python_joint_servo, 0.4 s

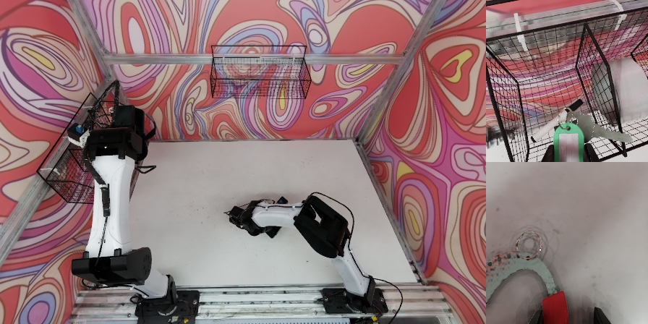R joints 58 128 83 -60 43 110, 286 -78 13, 48 -52 -71, -74 -67 0, 35. L joints 3 88 116 -89 -49 -57, 284 448 386, 25 77 -58, 96 -29 2, 21. Camera -118 59 880, 63 0 -77, -1 -100 0
right.servo_j([1.004, 2.225, 1.450, -1.052, 0.746, 1.916])
right.gripper.move(0.035)
left.servo_j([0.056, 1.536, 2.020, -1.556, -0.855, -0.992])
left.gripper.move(0.021)

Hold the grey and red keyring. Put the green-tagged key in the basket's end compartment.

right.servo_j([1.003, 2.228, 1.448, -1.051, 0.739, 1.914])
right.gripper.move(0.036)
left.servo_j([0.058, 1.548, 2.020, -1.582, -0.904, -1.003])
left.gripper.move(0.000)
